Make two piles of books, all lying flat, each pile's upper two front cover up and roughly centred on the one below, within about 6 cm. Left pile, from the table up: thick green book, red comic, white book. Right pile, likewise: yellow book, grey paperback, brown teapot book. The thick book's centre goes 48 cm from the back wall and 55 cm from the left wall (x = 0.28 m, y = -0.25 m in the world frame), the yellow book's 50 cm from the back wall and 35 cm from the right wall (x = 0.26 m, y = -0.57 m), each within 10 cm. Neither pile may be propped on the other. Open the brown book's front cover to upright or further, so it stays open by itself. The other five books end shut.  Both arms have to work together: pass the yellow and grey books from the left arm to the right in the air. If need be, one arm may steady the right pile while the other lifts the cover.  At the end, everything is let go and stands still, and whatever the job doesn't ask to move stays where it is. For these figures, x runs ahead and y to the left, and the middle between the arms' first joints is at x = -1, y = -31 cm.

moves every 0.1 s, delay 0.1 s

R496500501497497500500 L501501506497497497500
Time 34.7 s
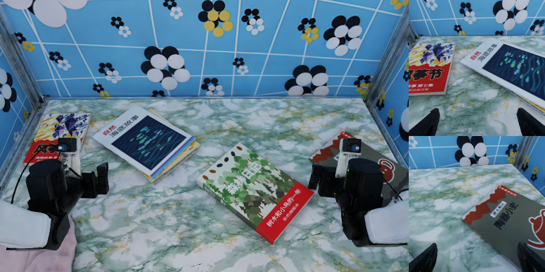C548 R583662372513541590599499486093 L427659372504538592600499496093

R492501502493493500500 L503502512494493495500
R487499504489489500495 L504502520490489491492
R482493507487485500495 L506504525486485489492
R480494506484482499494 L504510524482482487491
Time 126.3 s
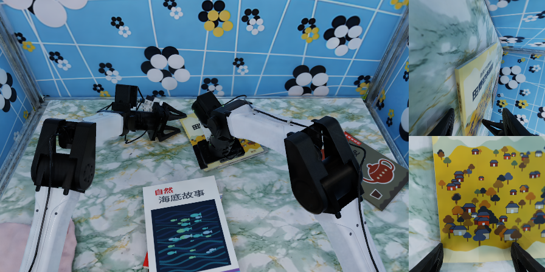C548 R509677390495595531593494535077 L483672423587537533535407514058

R517542469480504503493 L500505498
R518542469479504503494 L500505498
R518543469480504501500 L500505498
R519544470480504498500 L500505498
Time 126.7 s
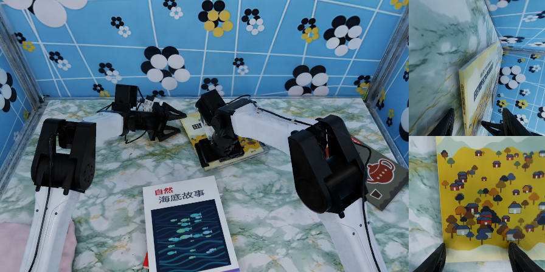C548 R509677389488595529593501536073 L483672423587537533535407514058

R519544470481504496500 L500505498
R519544470481504496500 L500505498
R519544470482504496500 L500504498
R519544470482504496500 L500505498
R519544470482504496500 L500505498
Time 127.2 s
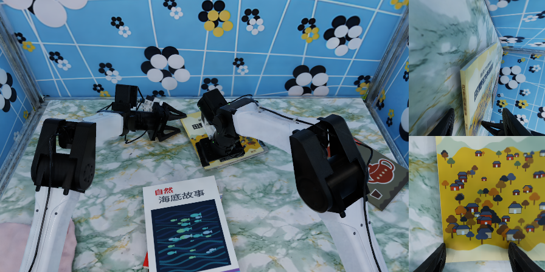C548 R509677389487595529593502536072 L483672423587537533535407514058

R519544470481504495500 L500505498
R519544470481504496500 L500505498
R519544469480504498500 L500505498
R519544470480504497500 L500505498
R519544469481504497500 L500505498
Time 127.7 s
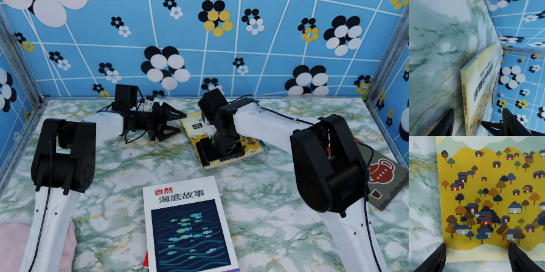C548 R509677389486595528593504536072 L483672423587537533535407514058

R519544470481504496500 L500505498
R519545469481504496500 L500505498
R519545469481504496500 L500505498
R519545470481504496500 L500505498
R519545469481504495500 L500505498
R519545469481504495500 L500505498
R519545469481504495495 L504504499
R518545469482504495505 L508504501
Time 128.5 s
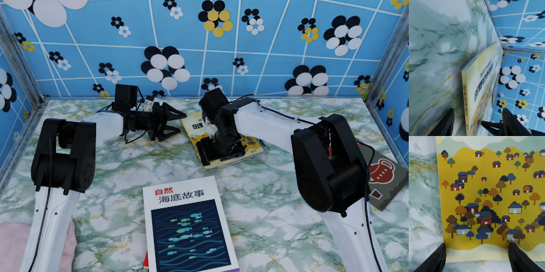C548 R508676389485595528593504536071 L483672423587538533535407515058

R517545469482504495500 L513504502
R517545469482504495500 L516503503
R515545468481503496506 L518504504
R514544468481503497500 L519504506
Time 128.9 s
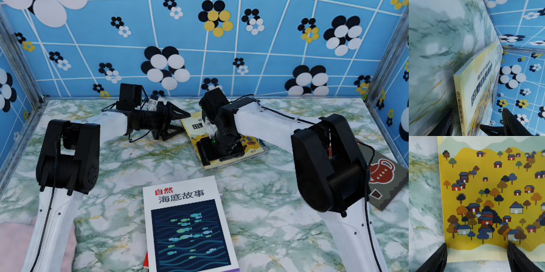C548 R508676389484595528593505536069 L488672424587537531535407513058

R513544468481503497500 L517503506
R513544468481503497500 L514504506
R509534475485503498500 L508504504498498500500
R505524482490502500500 L506504502
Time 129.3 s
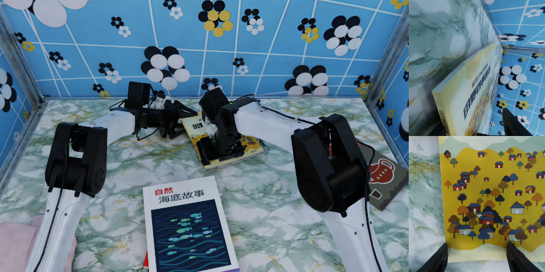C548 R508676389484595528593506535068 L492672425587537531535407514058

R501515489494501501500 L506503501
R497505495497501502500 L506503501
R494492497498501503514 L506501501
R491477499500501503505 L506499501
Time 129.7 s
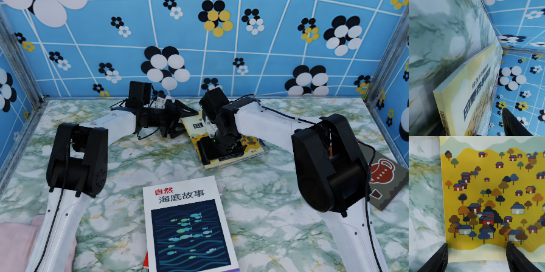C548 R508676389483595527593507535072 L492672426587538531535407515058

R491473499500501503500 L505499501500500500500
R490461499500501503504 L503499500500500499483
R489452498501501503505 L502500499501500498483
R490454496500501503500 L501498500502500497491
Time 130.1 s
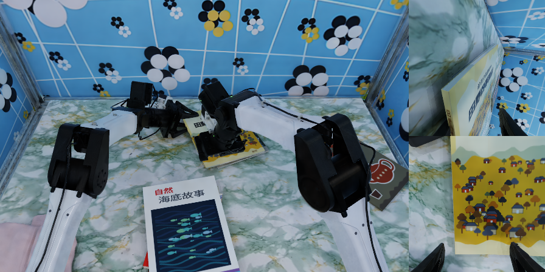C548 R507669390482594528594507535079 L493674426586539532536408516041

R500454496502502503500 L500493500503500495480
R510453495503504504500 L499493500503500494480
R515448496505504505500 L498489500504500492489
R511450498506504506500 L499486501504500493500
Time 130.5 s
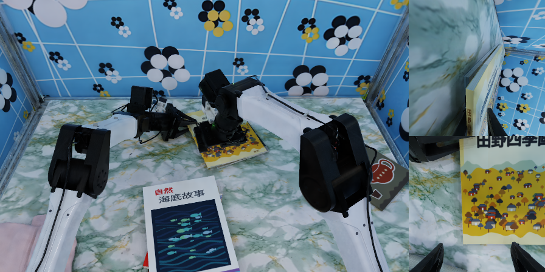C548 R508663390483595527594507533078 L493675425587537532534407516022

R509449499507504506500 L498487500504501493478
R506456497506503506500 L497488500503501493478
R507462495505503505500 L496488499503501493492
R506463494505502505500 L494489500501500494500
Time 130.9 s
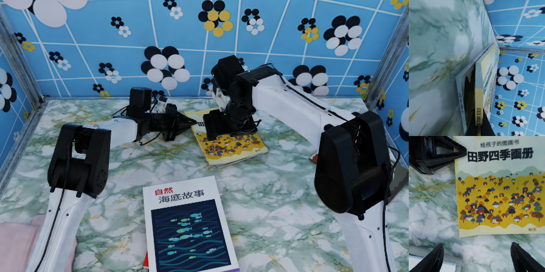C548 R514653391481593533595509530078 L493674425589531533529405510004

R506463496505502505500 L494490500499500494500
R503465496505502505500 L494491499499500495500
R503464496505502505500 L494488499499500495496
R504463494505502505500 L494484500499499494496
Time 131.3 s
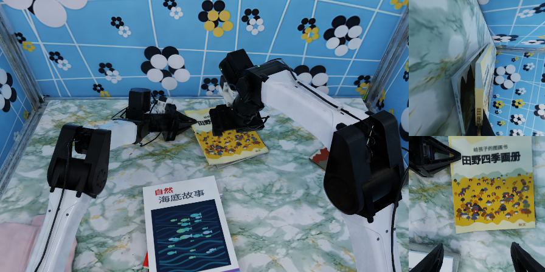C548 R517649392481592535596509528078 L493673425590528534527404509004

R502467494505501505500 L493485500499499495496
R500470494504501504500 L493486500498500496496
R496475495504500504500 L493487500498500497496
R494478496503500504500 L494487500498500497496
